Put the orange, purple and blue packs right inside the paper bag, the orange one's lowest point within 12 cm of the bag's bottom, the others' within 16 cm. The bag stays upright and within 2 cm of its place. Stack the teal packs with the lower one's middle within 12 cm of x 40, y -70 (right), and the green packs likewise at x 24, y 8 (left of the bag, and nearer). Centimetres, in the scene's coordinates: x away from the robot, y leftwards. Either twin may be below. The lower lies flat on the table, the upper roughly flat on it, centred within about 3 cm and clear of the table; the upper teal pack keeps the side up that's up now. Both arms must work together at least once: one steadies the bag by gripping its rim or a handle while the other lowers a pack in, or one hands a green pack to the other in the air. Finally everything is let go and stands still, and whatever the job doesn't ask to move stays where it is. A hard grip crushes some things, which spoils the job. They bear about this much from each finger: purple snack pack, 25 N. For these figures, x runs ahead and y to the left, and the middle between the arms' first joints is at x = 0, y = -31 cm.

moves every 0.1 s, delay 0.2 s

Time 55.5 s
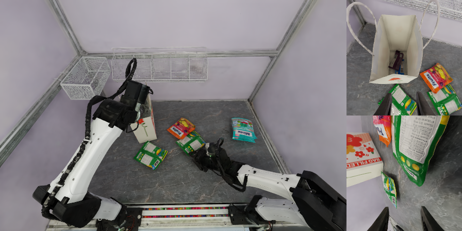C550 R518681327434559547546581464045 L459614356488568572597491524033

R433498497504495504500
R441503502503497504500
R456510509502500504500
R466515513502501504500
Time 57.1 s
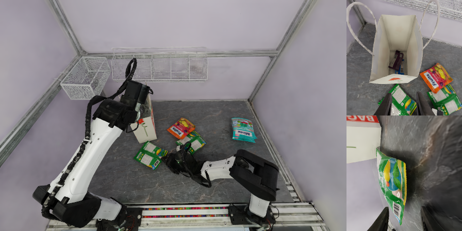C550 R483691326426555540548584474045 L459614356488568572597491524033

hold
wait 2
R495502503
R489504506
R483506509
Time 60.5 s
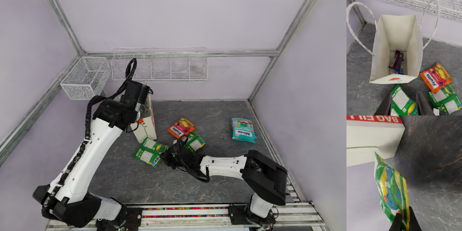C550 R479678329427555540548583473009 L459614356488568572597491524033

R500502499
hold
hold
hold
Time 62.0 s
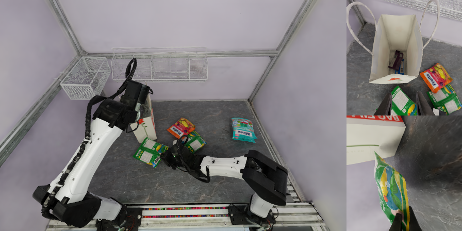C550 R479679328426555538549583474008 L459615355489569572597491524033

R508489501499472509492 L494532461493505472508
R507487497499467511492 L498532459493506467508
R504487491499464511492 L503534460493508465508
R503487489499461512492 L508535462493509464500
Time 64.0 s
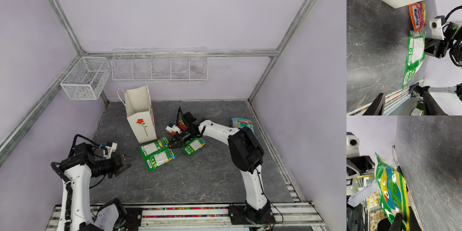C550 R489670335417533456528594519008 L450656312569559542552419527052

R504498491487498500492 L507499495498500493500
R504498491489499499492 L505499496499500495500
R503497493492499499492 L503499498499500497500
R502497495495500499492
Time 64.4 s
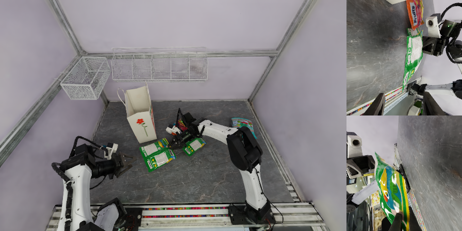C550 R489670333417529452527596512008 L452656311573555541548417527052

R501498497497500499492
hold
hold
hold
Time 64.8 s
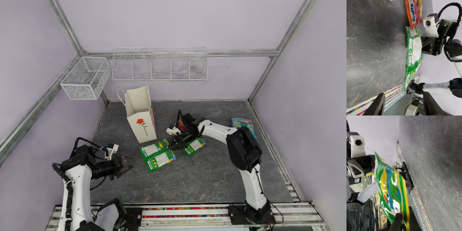C550 R490670332418527450527596509008 L452655311574554540546416528052

hold
hold
L505503504
L511506507
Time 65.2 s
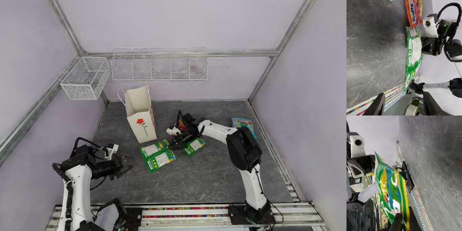C550 R490670332418527450527596508008 L452655311574554540546416528052

L518510510
L521512514
L521514520501496501500
L519516524501495502500
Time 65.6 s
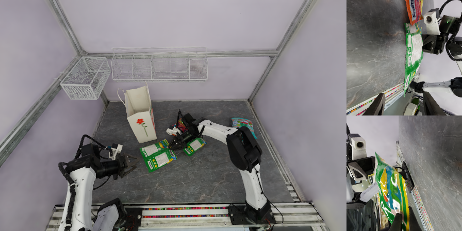C550 R490670332418527450527596507008 L457657311576554537546416527052

L513514525502493503493
L508510526503493503493
L502505523504493503486
L500502519505494503490
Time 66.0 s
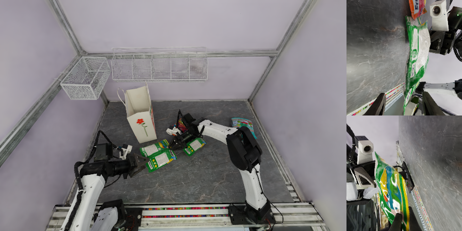C550 R490670332418527450527596507008 L466663313577554534546416529048

L499502516504495503478
L499503513504496503483
L499502511504496503470
L498502509503497503479
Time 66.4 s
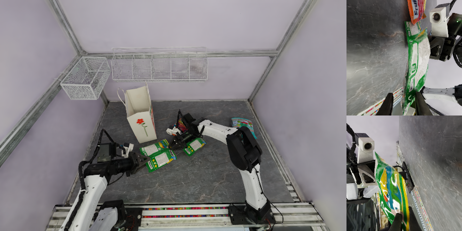C550 R490670332418527450527596508008 L467664316576554537545416530025

L497502508503497503488
L497501508502496503489
L497501508502496503489
L496501508501496502489
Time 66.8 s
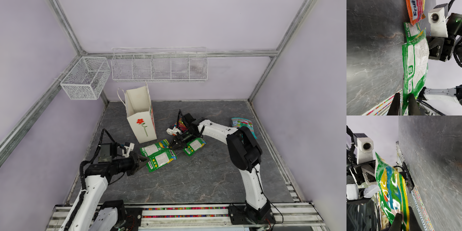C550 R490670332418527451528596507008 L467664317576554538546416528011

L496501506501496502490
L496501505500497502490
L497501504500497501490
L497501504
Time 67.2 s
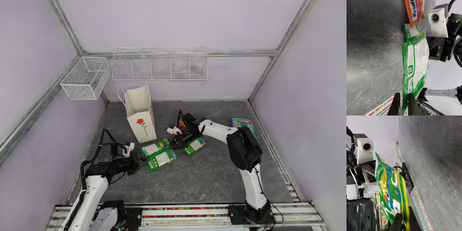C550 R490670333417528451527596508008 L468664317575554539547416527010

L497500504
L497500503
L497500503
L498499503
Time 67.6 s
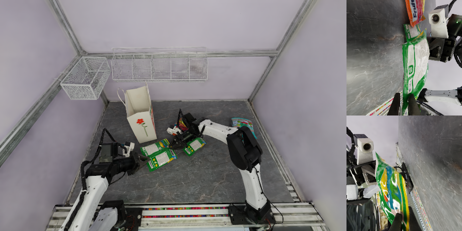C550 R490670333417528451528596508008 L468664317575554539547416527010

L498499503
L498499502
L498499502
R501500499500499501536 L498499502
R501500499500499501536 L498499502
R503500500499500500528
R505500504 L508496495503506499490
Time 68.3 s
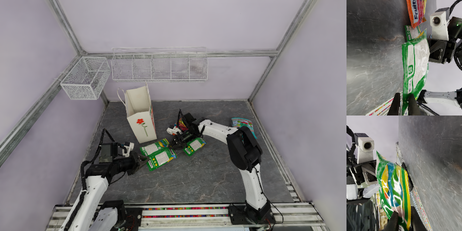C550 R490670333417528451527596509030 L466665319572556541546417531010

R511500509 L511495492503508498490
R516499512 L510494493503508498490
R526498514499504500500 L503496492502505498490
R535500516499507499500 L495497491500501498490
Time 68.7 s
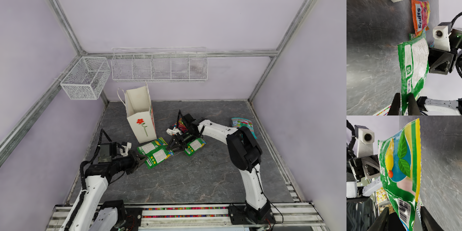C550 R491669331418527450526596509045 L464666320569558544547418534010

R540502508497511498500 L478500486496493498490
R540498500498513498500 L464504482493486498490
R539492496500516500500 L453507477491482498490
R537489501502518501500 L451510472489481498490
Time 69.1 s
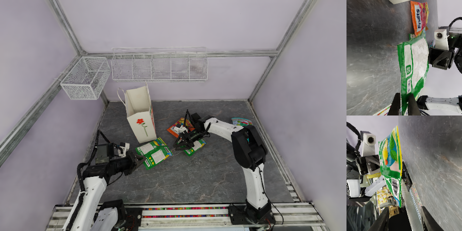C550 R503670333414527456528596504045 L458666319566557549544418536010

R544491503502523500500 L451512472489480497490
R551492506501527500500 L453511475492480497490
R563492504501532499500 L462513485497483497490
R571490505502536498500 L469514494502485498490
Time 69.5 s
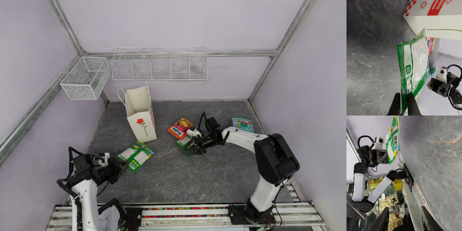C550 R518665327407526473527596499045 L437670313548563561532423555010

R575490504502538497500 L480516503506488499490
R577492503500538497500 L485518509509489498490
R571497502498535497500 L487518513510489498490
R566502498494532497500 L486516516511489499490
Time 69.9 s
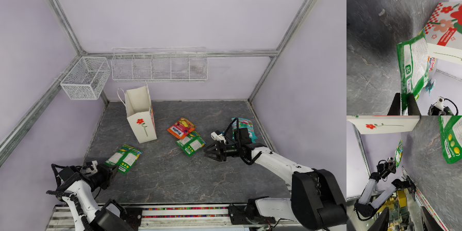C550 R539660325403524505524597495045 L428675312537563568525423558010

R555506494492526498500 L489518514510491499490
R549507490492522499500 L491520511508493498490
R542507488492518500500 L495517508506496498490
R539503488493516501500 L497513506505498498490
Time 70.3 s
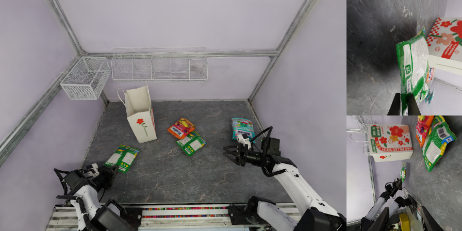C550 R562656324413525542522597488045 L424684315528558576521419554010

R534498489496514501500 L499506504504499498490
R532495491498513501500 L501501503503499497490
R524496491498509502500 L502497502503500497490
R517496493498506502500 L504498501502500496490
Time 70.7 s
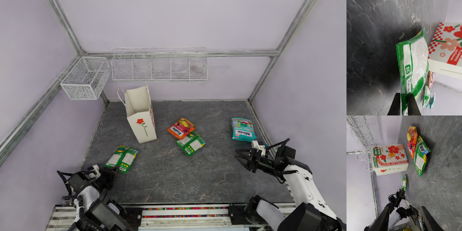C550 R575657322423527557520596481045 L422688317526557578520418553010

R508497496498503502500 L505499500501500495490
R504497498498501502500 L505500499501500495490
R503498500498501502500 L505501499500500496490
R504498501497501502500 L504501499500500497490
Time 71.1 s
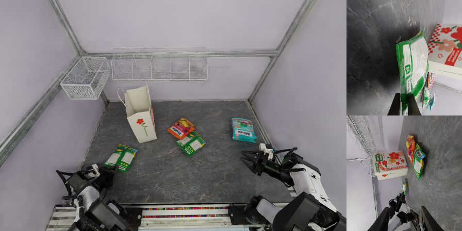C550 R578656320425527560519596481045 L422688317526556579520417552010

R505499502497502502500 L502501499
R505499502497502502500
R504500502497501502500
R502500501497501502500
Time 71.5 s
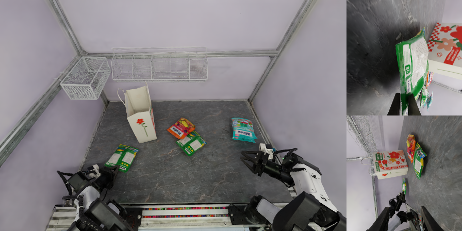C550 R578656320425527561519596481045 L423688317528554579518416552010

hold
hold
hold
L501504499500500499514
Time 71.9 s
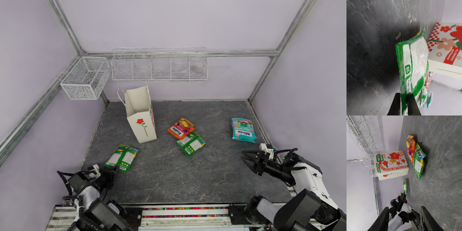C550 R579656320425527560518596479045 L423688317528554579517416552010

L501508499
L501508499500500500511
L499507499
L498504499499500502513
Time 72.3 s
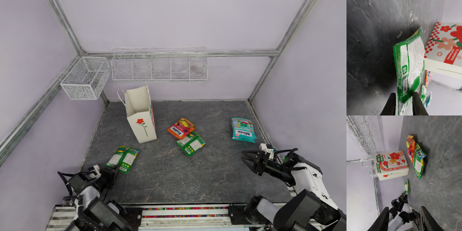C550 R579656320425527561517596479045 L424689317529554579516416551022

L497503498499500502513
L496502495499500502515
L496502492499500502508
L495501485498500502507
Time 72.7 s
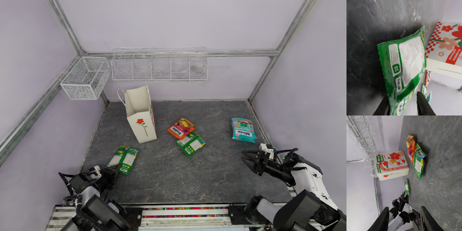C550 R579656320425527561517596478045 L424690316529553580515415551036

L495499479
L496491479498502501500
L499483481498504501500
L507475486498507500500
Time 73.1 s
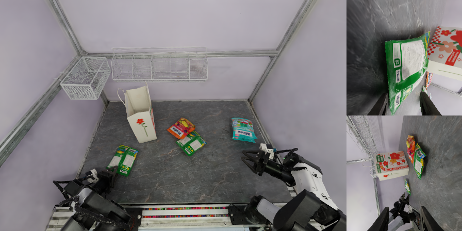C550 R579656320425527561517596478045 L419689312525553581513415551044

L512471489496507499500
L526472499492510497500
L536476507488512495500
L548486513485514493500
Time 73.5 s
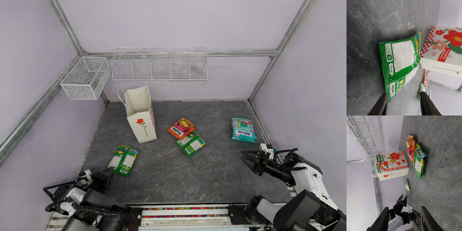C550 R579656320425527561517596478045 L418682310526553581518415550044

L549496515483510492500
L547503515484505494500
L544505518488502498500
L542509519491499500500
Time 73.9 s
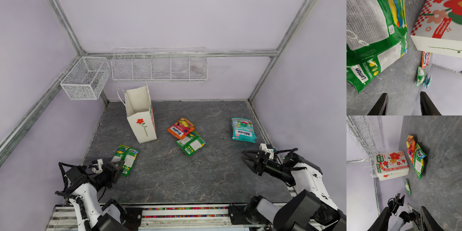C550 R579656320425527561517596478045 L436675315546556569526417550044

L540509523494496501500
L539508528497495502500
L539504533501493503500
L542502538505493504500
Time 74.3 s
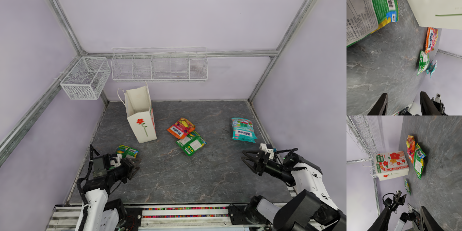C550 R579656320425527561517596478045 L456677317558559556532420551044

L545500541508493504500
L550497545511494503500
L556492548514495502500
L561484552517496500500
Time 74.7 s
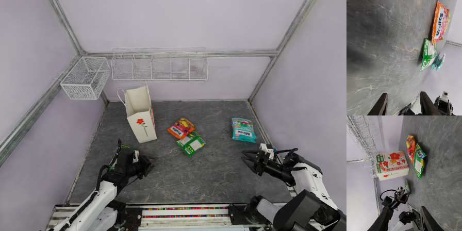C550 R579656320425527561517596478045 L475682321562563547539424551044

L566474556521497498500
L559478555520496496500
L551487550518496497500
L535499542514494497500
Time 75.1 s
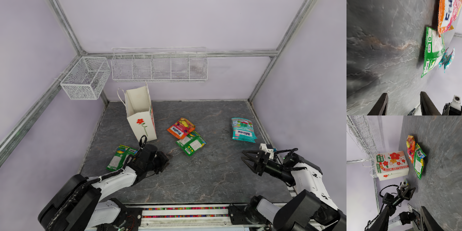C550 R579656320425527561517596478045 L495687328563564544545424546044

L526504537512494498500
L517501531511494498500
L513495528510494498500
L507493520508494499500
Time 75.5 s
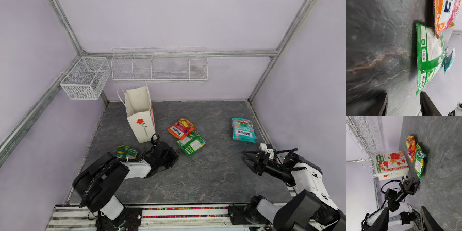C550 R579656320425527561517596478045 L507692337565560547545420540044

L504494515507494500500
L502494513506494501500
L502494512506494501500
L501494512505494501500
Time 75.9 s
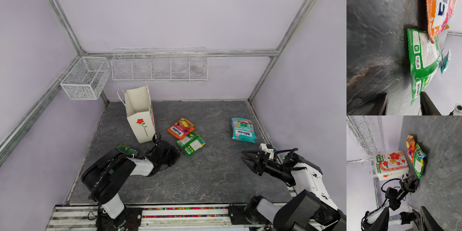C550 R579656320425527561517596478045 L509692339566558549543418539044

L501494512505494501500
L500494511505495501500
L500494510504496500500
L499495507503497500500
